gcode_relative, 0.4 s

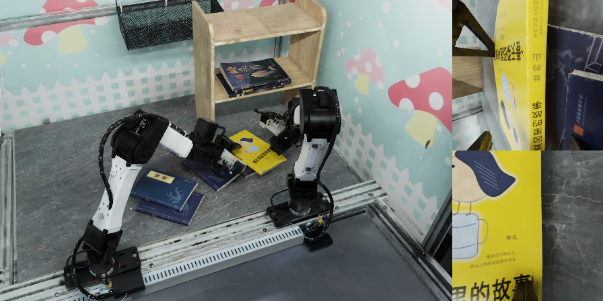R 277 -347 32, 51 20 -84, 42 -91 3, 0. L 273 -194 53, 22 -81 -55, -17 52 -84, 59. Camera -726 236 1018, 70 -28 -66, -36 -93 1

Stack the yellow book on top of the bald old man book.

T2 G91 G1 X8.4 Y-28.0 Z-2.1 A-7.1 B-1.8 C1.0 S49.9
